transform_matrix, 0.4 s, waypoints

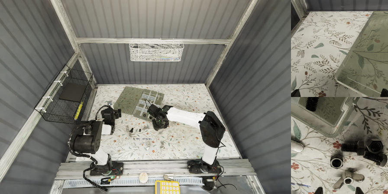R 250 -35 69, 13 3 -99, 20 -98 -1, 37. L 399 327 81, 89 19 -42, 16 -98 -9, 94. Camera -129 71 877, 63 -1 -77, -2 -100 0
right matrix: 0.972 0.195 0.130 0.250 0.193 -0.981 0.031 -0.035 0.134 -0.005 -0.991 0.069; gripper: 0.037
left matrix: 0.425 0.164 0.890 0.399 -0.011 -0.982 0.186 0.327 0.905 -0.089 -0.416 0.081; gripper: 0.094

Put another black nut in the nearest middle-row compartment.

right matrix: 0.970 0.203 0.130 0.258 0.202 -0.979 0.022 -0.031 0.132 0.005 -0.991 0.042; gripper: 0.038
left matrix: 0.424 0.165 0.891 0.399 -0.011 -0.982 0.187 0.327 0.906 -0.089 -0.414 0.081
